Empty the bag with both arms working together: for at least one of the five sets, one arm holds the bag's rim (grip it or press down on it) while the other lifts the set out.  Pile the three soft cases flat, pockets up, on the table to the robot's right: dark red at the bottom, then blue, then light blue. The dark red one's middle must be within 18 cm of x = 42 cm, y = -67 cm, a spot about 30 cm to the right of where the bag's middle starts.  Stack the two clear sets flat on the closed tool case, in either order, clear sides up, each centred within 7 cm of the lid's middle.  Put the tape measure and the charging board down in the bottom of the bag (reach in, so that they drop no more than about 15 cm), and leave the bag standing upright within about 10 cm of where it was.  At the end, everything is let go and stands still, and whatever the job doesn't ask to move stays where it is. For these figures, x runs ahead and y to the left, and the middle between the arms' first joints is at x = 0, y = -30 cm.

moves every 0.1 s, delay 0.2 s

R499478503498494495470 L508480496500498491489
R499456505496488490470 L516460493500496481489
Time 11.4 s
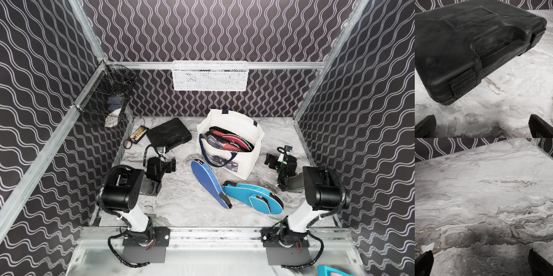C551 R596707389510544589597517481094 L440708385507545589600499493094

R497434506497484488479 L523442490499494473486
R497426505497482487494 L527437489497492469492
R491441494491482488492 L527446487491489469488
R487455486486481489495 L526457483485487470492
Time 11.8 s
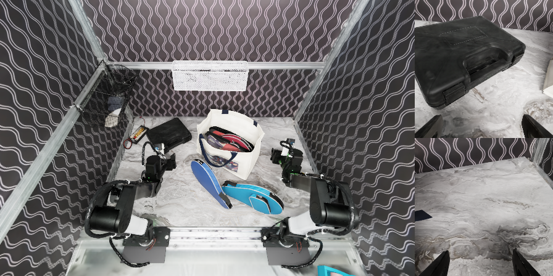C551 R596691392506541591599510489061 L446694383513540591598483494078

R482458482485481491493 L524462482481484473488
R479454480486481492495 L522462482480481476492
R472452480487480493493 L523461482480479479488
R467451479488478494500 L522461482481478481492
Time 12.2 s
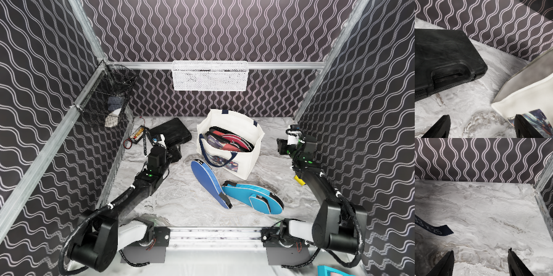C551 R594670391496545589600499505052 L458674380519541589589454502063

R459455480487476495494 L522463482482477483491
R451459482486474495500 L523468483482477485495
R442469488485472496500 L526474482482477487500
R438480491483471496500 L528475481483477488500
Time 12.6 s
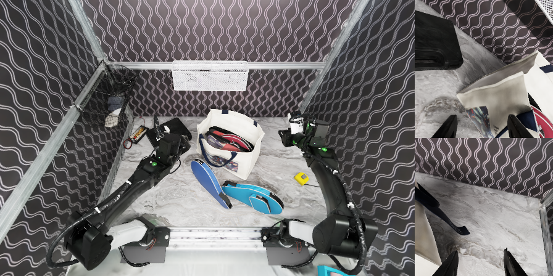C551 R586649389483550585597493523044 L472656377517549586575437521050

R434493495482471496500 L532480482483476490500
R433498497483471496500 L535485483483475492500
R433506499484473496500 L538502486483475497500
R433511500484474497500 L537517487483476502500
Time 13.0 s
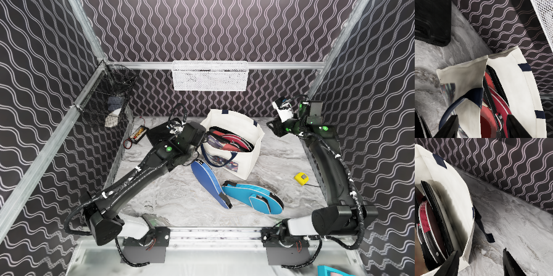C551 R567638390464560571586492550043 L489644373514558580559431541049

R434518501485477497500 L515522489487481505500
R436522501485479497500 L494517491492486507500
R457518496489486497500 L479507492496490506500
R479511492493491498500 L480495497500492504500
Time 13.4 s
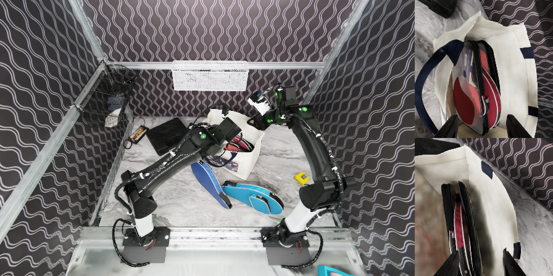C551 R544641394450570552570497571043 L507647371504570572549436559049

R496503489496496499500 L486493499501495503500
R500497492498497500500 L488493500502496503500
R499495494 L491496501501497503500
R499495495 L494498501
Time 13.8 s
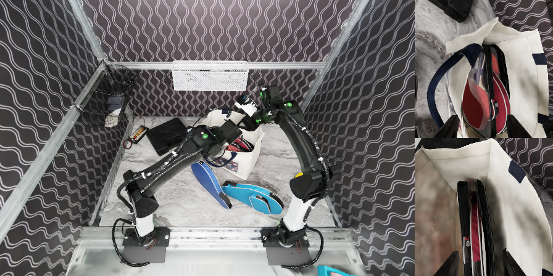C551 R536646394448575542564501577043 L504647369499572570547439564049

R499497497 L497499501
L499501501
L500503501
L501503501
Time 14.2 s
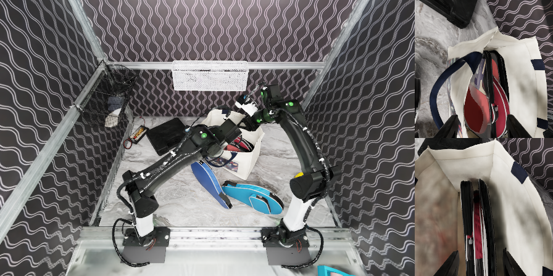C551 R536644393447575541562502578043 L502646369496571571547439564049

L501503501
R499501502 L501503501
R500501502 L502503500
R500501501 L502502500
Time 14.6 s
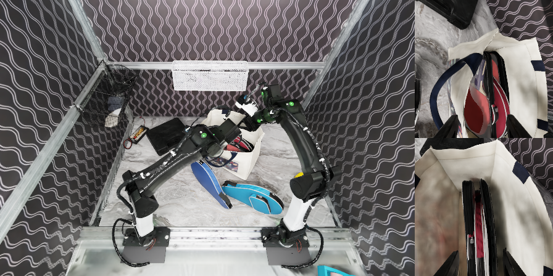C551 R536644392447574540562502578043 L501646369495571571547439564049

L502502500
L502502500
L502502500
L501502500
hold
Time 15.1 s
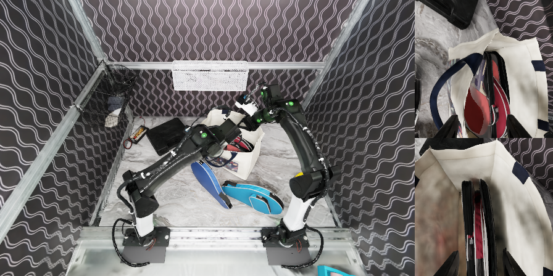C551 R536644393447574540562502578043 L501646369495571570547439564049

hold
hold
hold
hold
hold
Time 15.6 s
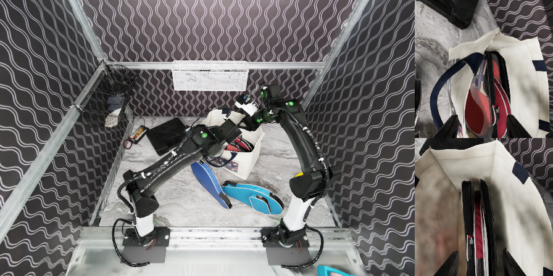C551 R536644393447574540562502578043 L501647369495571570547440564049

hold
L498504503499500507500
L496509507497500514500
L493513511496499521500
L489515513496499525500
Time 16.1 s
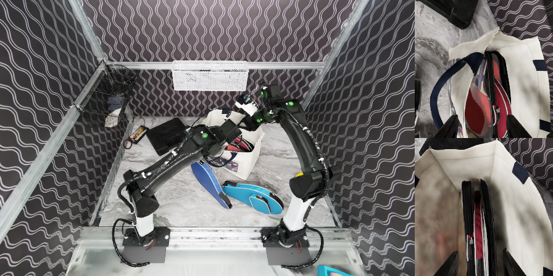C551 R536644393447574540562502578043 L502647370494571570549441564049

L483517512496499526500
L480516511496499525500
L482509507498499519500
L486507506498500513500
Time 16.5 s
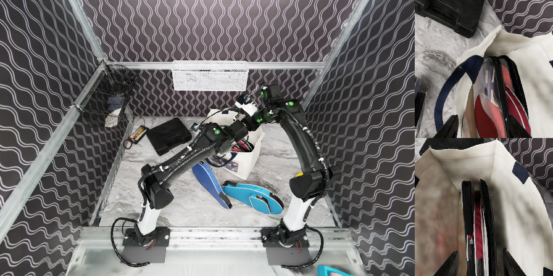C551 R536644393447575540562502578043 L502654374480572566559455567049

L489506504499501509500
L490508504499501508500
L491507503499500506500
L494503504501500504491
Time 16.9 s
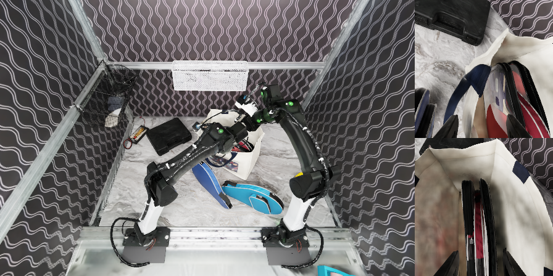C551 R536644392447575540562502578043 L499659376472572564564465568049

L495501505501500503491
L494503504501500503495
L494503504501500503500
L494504504500501503500
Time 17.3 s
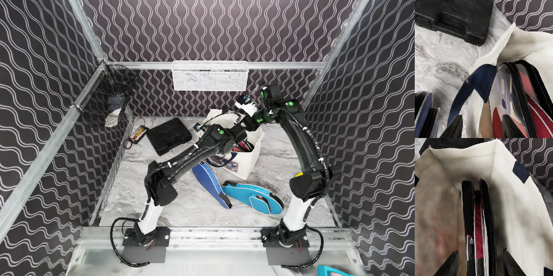C551 R536644392447575540562502578043 L499662376471572563566468568041

L495499503
L495496502
L495493501
L495492500
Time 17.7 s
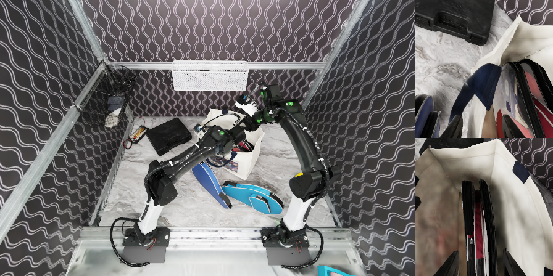C551 R536644392447575540562502578043 L498665377470572562568471567041

L495491500
L495491499
L495492499
L495492499
L495492499
L496495499
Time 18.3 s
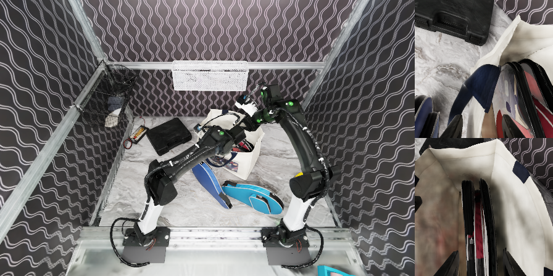C551 R536644392447575540562502578043 L498665378470572562568470567041

L497498499
hold
hold
hold
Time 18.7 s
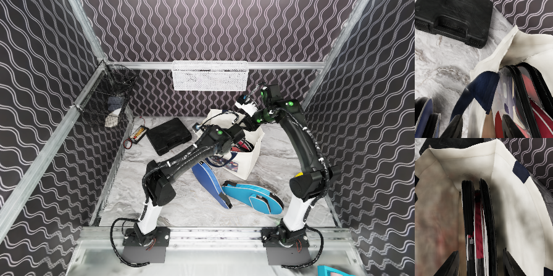C551 R536644392447575540562502578043 L497663378470571563568469567041

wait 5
L501501500500500500495
L501501500500500500495
L501501501500500500491
L501501500500500500491
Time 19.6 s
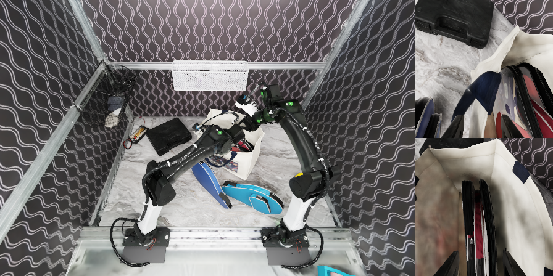C551 R536644392447575540562502578043 L497663378469571563568470567037

L501501500500500500491
L501501500500500500491
L501501501500500500491
L501501500500500500491
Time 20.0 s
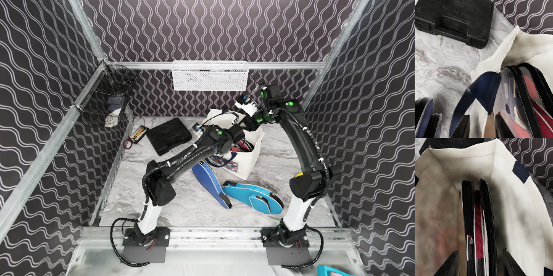C551 R536644392447575540562502578043 L497663378469571563568470567025

L501501500500500500491
L501501500500500500493
L502500501501500500494
L502500502501500499495
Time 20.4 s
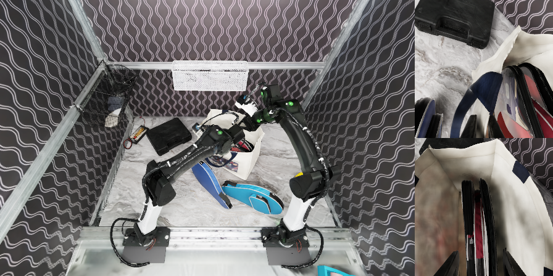C551 R536644392447575540562502578043 L496664377469571563568471567012

L502500502501499499495
L502500501501499498495
L502500501501498498506
L502500502502498498500
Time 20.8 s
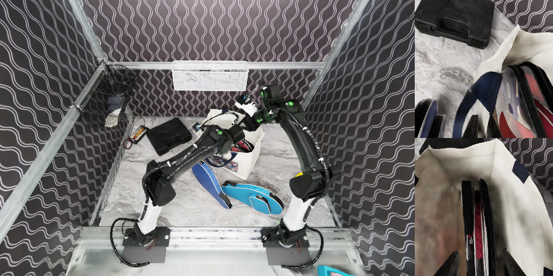C551 R536644392447575540562502578043 L496664377469572562570473566010

L502500502502498498500
L502500502502498498500
L502500502501498498500
L502500502501498498500
L502500502501498498500
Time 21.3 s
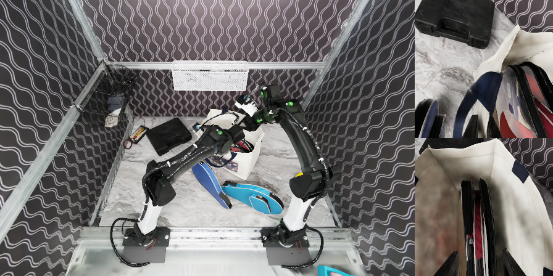C551 R536644392447575540562502578043 L496664377468572562570473567010

L502500502
L502500502
L502500502
L502500502
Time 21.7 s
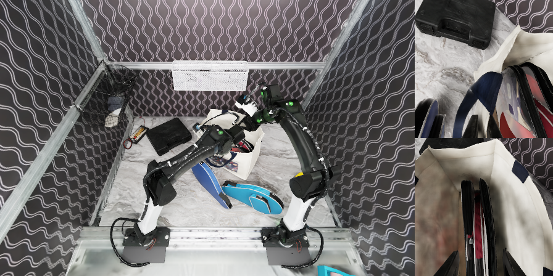C551 R536644392447575540562502578043 L496664377468571562569473567010

L502500501
L502500501
L502500501
L502500501
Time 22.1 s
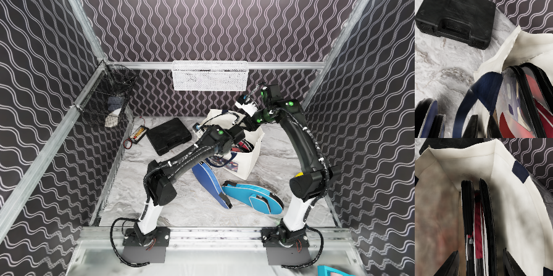C551 R536644392447575540562502578043 L496664377467571562569473567011

L502500501
L502500501
L502500501
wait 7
R497515501502499499500
R495530501504498497500
R495536502504498496500
R492534507507496496500
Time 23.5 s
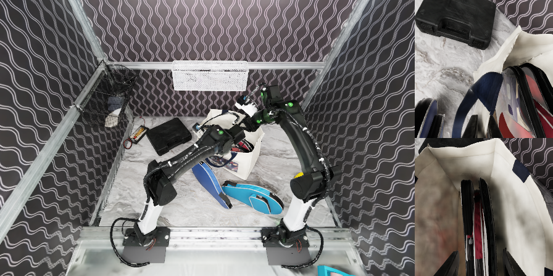C551 R536647392447575540562502578043 L496664377467571562568472568011

R489532511510495496500
R490528510510496497500
R490525511509497498500
R490519513508497499500
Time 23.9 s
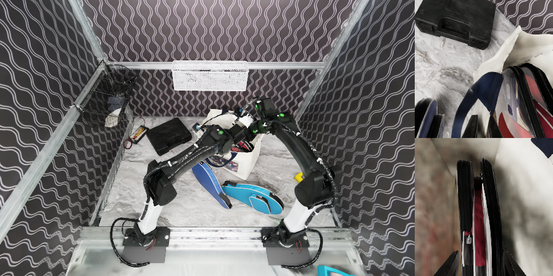C551 R535662391450578539560499580043 L496664377468571562568472568011

R491516512507498499500
R491515510506498500500
R492515508504498500500
R493514507503498500500
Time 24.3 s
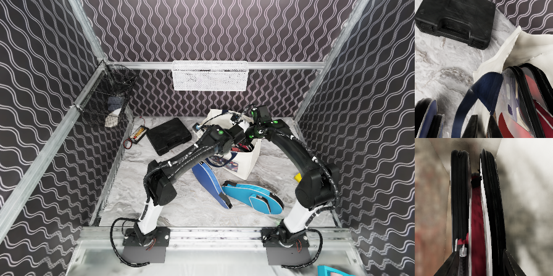C551 R534670393451576542559494580043 L496664377468571562568472568011

R493511507
R493512506
R493514505
R492513501497497501482
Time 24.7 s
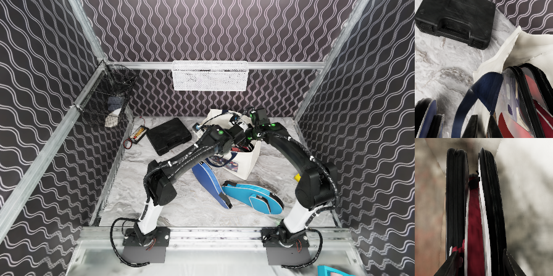C551 R533672394450575544559492580043 L496663377468571562568472568011

R491512497493495503482
R491512496492495503491
R492512497493495502475
R494509498495496502475
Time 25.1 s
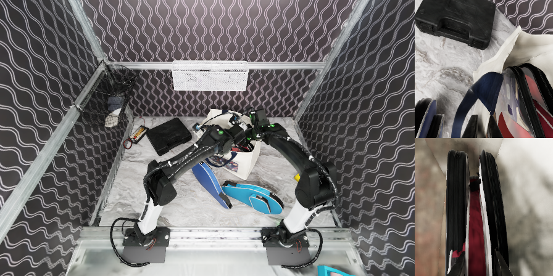C551 R532673394449574543558493581026 L496663377468571562568472568011

R495507499496497501489
R496507501497498500490
R496507501497498500490
R497507501497498500490
